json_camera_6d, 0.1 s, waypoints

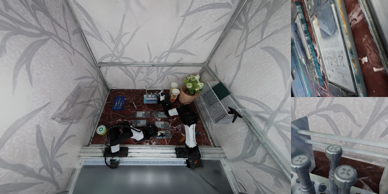R 149 -9 1000, -34 -66 67, 94 -27 21, 30. L 88 288 882, 41 -15 90, -31 90 29, 4. Camera 895, 0 -63 -77
{"right": {"position": [0.149, -0.009, 1.000], "rotation": [-0.041, -0.699, -0.714, 0.939, -0.271, 0.212], "gripper": 0.030}, "left": {"position": [0.088, 0.288, 0.882], "rotation": [0.857, 0.400, -0.325, -0.311, 0.904, 0.293], "gripper": 0.004}}

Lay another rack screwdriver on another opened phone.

{"right": {"position": [0.150, -0.006, 1.009], "rotation": [-0.054, -0.717, -0.695, 0.939, -0.273, 0.209], "gripper": 0.030}, "left": {"position": [0.080, 0.301, 0.893], "rotation": [0.857, 0.412, -0.308, -0.338, 0.903, 0.266], "gripper": 0.004}}
